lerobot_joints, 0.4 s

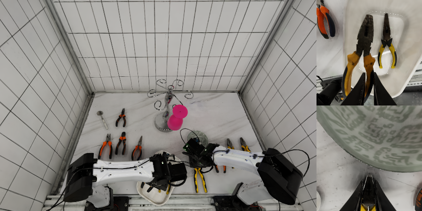R joints 46 84 39 -36 12 44, 199 -146 15, 28 -1 -96, 2 -100 2, 22. L joints -78 87 63 -70 -12 -58, 84 74 98, 19 9 -98, -36 -92 -16, 15. Camera -132 57 884, 65 0 -76, -1 -100 -1
{"right_j1.pos": 46.5, "right_j2.pos": 84.0, "right_j3.pos": 39.4, "right_j4.pos": -35.6, "right_j5.pos": 12.1, "right_j6.pos": 44.4, "right_grip.pos": 24, "left_j1.pos": -78.3, "left_j2.pos": 87.1, "left_j3.pos": 63.3, "left_j4.pos": -69.7, "left_j5.pos": -12.1, "left_j6.pos": -57.9, "left_grip.pos": 16}

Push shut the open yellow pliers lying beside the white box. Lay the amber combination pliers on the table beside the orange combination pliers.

{"right_j1.pos": 46.7, "right_j2.pos": 84.3, "right_j3.pos": 39.7, "right_j4.pos": -33.0, "right_j5.pos": 13.8, "right_j6.pos": 45.4, "right_grip.pos": 0, "left_j1.pos": -78.7, "left_j2.pos": 85.0, "left_j3.pos": 65.3, "left_j4.pos": -72.7, "left_j5.pos": -13.7, "left_j6.pos": -59.1, "left_grip.pos": 0}
